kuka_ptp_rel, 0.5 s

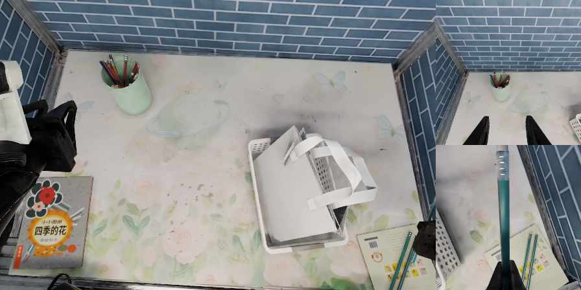R joints -40 60 53 -56 -11 -24, 211 -447 178, 47 -16 -87, -26 -96 4, 6. L joints -19 68 94 -52 -18 -9, 321 241 433, 91 -1 -42, 0 -100 1, 39. Camera 147 -1 796, 34 1 -94, 6 -100 1

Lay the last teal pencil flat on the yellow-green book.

R: PTP_REL {A1 -7.36, A2 1.50, A3 -6.28, A4 -0.19, A5 2.24, A6 -1.94}
R: GRIP(0.0)
L: GRIP(39.9)
